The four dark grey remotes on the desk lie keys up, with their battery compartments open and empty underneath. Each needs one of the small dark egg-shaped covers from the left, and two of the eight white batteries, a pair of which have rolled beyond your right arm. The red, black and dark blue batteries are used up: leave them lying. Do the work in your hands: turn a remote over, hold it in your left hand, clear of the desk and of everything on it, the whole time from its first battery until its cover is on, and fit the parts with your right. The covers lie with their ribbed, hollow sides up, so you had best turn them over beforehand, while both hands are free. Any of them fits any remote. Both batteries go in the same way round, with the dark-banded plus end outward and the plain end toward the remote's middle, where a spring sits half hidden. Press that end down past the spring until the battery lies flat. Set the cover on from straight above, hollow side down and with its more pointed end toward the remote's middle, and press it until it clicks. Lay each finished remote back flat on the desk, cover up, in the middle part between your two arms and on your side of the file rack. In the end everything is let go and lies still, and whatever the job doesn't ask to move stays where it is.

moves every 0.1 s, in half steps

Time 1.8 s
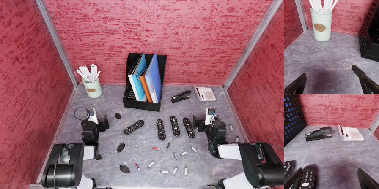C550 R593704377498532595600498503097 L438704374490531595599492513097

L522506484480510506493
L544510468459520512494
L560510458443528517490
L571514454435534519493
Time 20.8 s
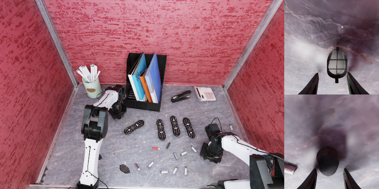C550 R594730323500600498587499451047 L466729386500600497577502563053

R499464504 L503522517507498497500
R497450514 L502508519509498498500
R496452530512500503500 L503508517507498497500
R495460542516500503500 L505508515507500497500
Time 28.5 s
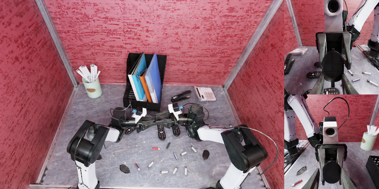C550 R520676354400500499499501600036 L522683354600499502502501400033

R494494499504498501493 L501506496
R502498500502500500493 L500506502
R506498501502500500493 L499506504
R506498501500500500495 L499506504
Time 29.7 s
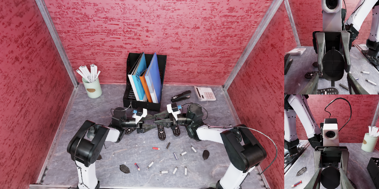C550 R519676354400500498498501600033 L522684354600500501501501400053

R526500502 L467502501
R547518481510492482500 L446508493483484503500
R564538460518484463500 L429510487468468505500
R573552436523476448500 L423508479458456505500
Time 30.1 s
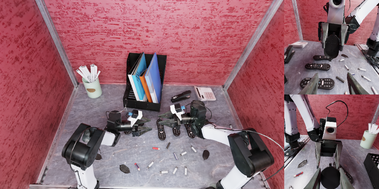C550 R525676353400508497496494600033 L514687351599503510510491401053

R577566424525470438500 L423506486452448506500
R587594410522466427500 L424516494445444507500
R605608391522462417500 L421528497441442508500
R618608376527458410500 L419536497437440509500
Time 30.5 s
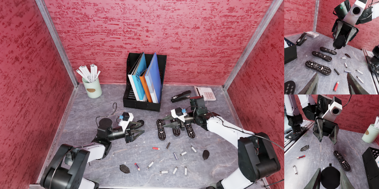C550 R531682351404528493489484598033 L503687347593512534536471411053

R629606364529452404500 L417542495435440509500
R635604355530448400500 L416546490433438508500
R636594353527446401500 L415552488430438510500
R626580367525450411500 L412558483427438509500
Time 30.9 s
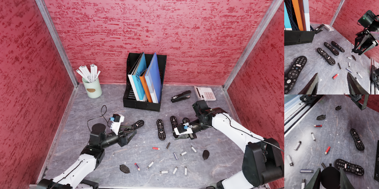C550 R546694338426567488463475590033 L492688345580526554559452435054

R614576389521456419500 L410564481425438508500
R607582400517462422500 L408566478425438508500
R602580407516466424500 L411558477427438509500
R597582418518470426500 L411544477430438510500
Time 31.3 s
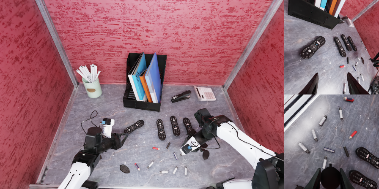C550 R560704325457589489440480577033 L479696341561549562575440473054

R593584428520472427500 L411536475435438509500
R574598452522474427500 L410536471437438509500
R554606475526474428500 L409538466437438509500
R538596494520486447500 L411538467437438509500
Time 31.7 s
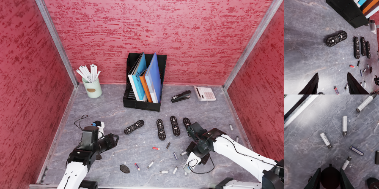C550 R568718316489599495422495562033 L466701337540570559580442514054

R529580506513498468500 L413540467439438509500
R524560511508506483500 L419546468439438509500
R517548506504506491500 L422552465439438509500
R515540499502506492500 L425550468443438510500
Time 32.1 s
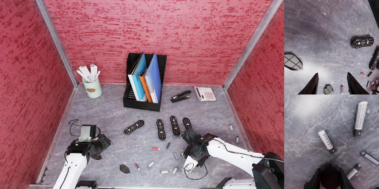C550 R569725318497600500421498561033 L456708333523586546575454548054

R514534493497506493500 L425546470445436511500
R515530487495504493500 L426546472447436511500
R515528485495504493500 L428544472448436512500
R518522481493504492500 L438538476455444511500
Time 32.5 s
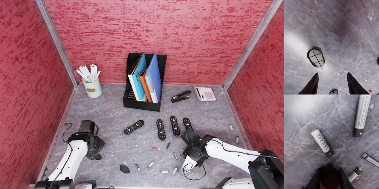C550 R569729319497600503421496561033 L445718329508598519556480580054

R518518481493504492500 L445532478459452510500
R519514479491504492500 L456518485469462510500
R519514479491504492500 L464512486476468509500
R519514477491504492500 L476506487482476506500
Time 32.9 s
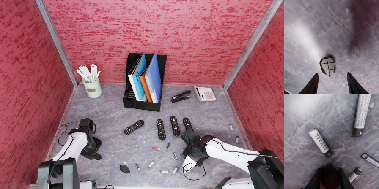C550 R569729320497600503421495561033 L440723327503600505542494590054

R519514477491504492500 L480504488487482505500
R519512479491504492500 L486500491491486504500
R514508484493502494500 L487496493493490503500
R511504488495502495500 L489496494493492503500
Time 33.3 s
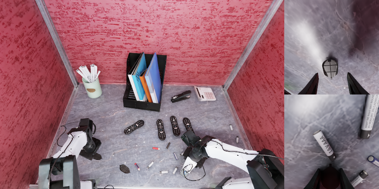C550 R570730318498600502422497563033 L439723327502600503539496592054

R509504488495500495500 L491496494493492503500
R509504488495500495500 L493496494493492503500
R509504488495500495500 L493496494493492503500
R509504488495500497500 L493496494494494501500
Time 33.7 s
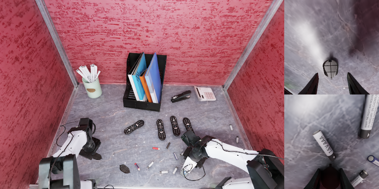C550 R570730318498600502422497563033 L438723327501600502537498593054

R509504488495500497500 L495498493
R509504488495500497500 L497500493
R508504490495500497500
R508504490495500497500
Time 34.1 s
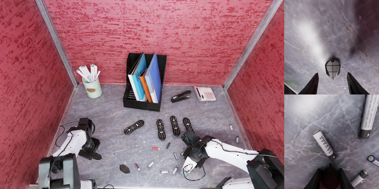C550 R570730318498600502422497563033 L438723326501600500535500593054

R508504490495498497500
R508504490495498495500
R505500495495500495515 L504524501502498500500
R500496500495500497515 L506548499
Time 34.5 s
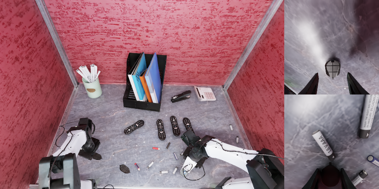C550 R569730319498600501422498563041 L438724326501600500535500594054

R500490498495500497511 L506554499
R503484495 L504548499
R500468498 L502528509
R497452505 L504518511506500501500
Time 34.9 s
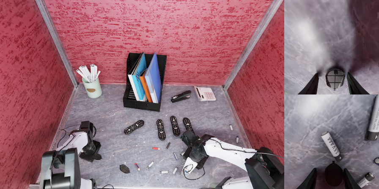C550 R572729316503600496423505563048 L438730325501600499533501594054

R491454512505500503500 L503512507504500501491
R483462523510498508500 L504512501502500500491
R482472525512500509500 L504508499502502500495
R480478526512500509500 L504508499
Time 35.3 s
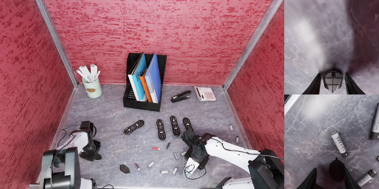C550 R573727314505600493423508563048 L438730326501600500533500594045

R477478530514500511500 L504506499
R477478532516498512500 L502506498
R477480530514498511500 L502506498500500498460
R483488523510500508500 L503506497500500498460
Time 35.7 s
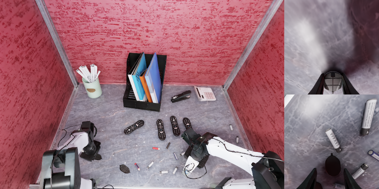C550 R571724317502600498422503563048 L438730325500600500533500594033

R488496516505500505500 L502506498500500498468
R492500509 L503506497500500498468
R495500505 L503506497500500498468
R496470501492508519500 L503494497
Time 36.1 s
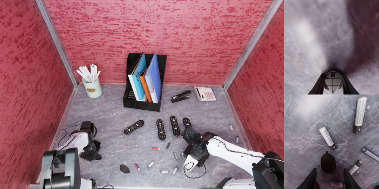C550 R570724318500600500423500564048 L438730325500600500533500594033

R496440499482516537500 L503484497
R482420506475522552500 L504452499515518495490
R465416503469520561500 L503422503534534493490
R442436504462516563500 L509402504547548492490
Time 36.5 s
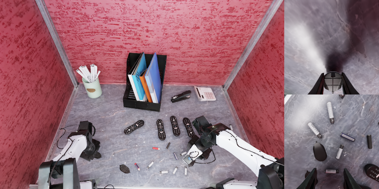C550 R569712325476597496435486575048 L438723327501599513540488591033

R429452507457516567500 L516400501549556492490
R419460517457518568500 L542420503543562491490
R415458525461520569500 L562434507543566491490
R411454532462522572500 L580448517545566489490
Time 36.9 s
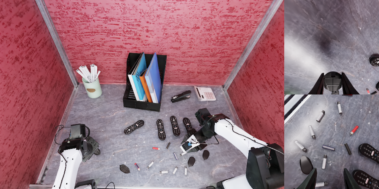C550 R559707331447583484447482583048 L442711328509593536561466572033

R410450538462526572500 L593456524550566488490
R410450546462528574505 L597458535555566489490
R413446551464530574505 L597454545562564489490
R414444557464532574500 L595448553566562487490
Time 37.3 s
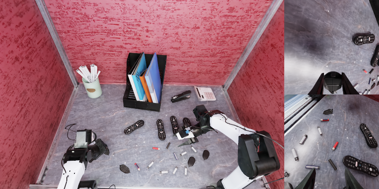C550 R547702338422560482465482592052 L456709330528583549577450540033

R416440560466532574500 L594440557568560488490
R417440562463530576500 L596434559572560487490
R418444558461526576500 L598428560574560487490
R426448550465520568500 L598424558577560486490
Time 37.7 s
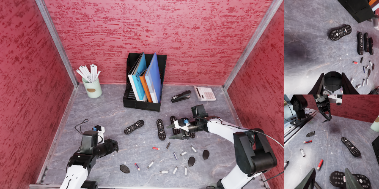C550 R538698346407534491486488598052 L468707334545569557580441509033

R432444549472516564500 L600418558579562486490
R440444540478514557500 L600416556581562485490
R447446530480510553500 L601414554583562485490
R455446517484508546500 L602408550585562483490
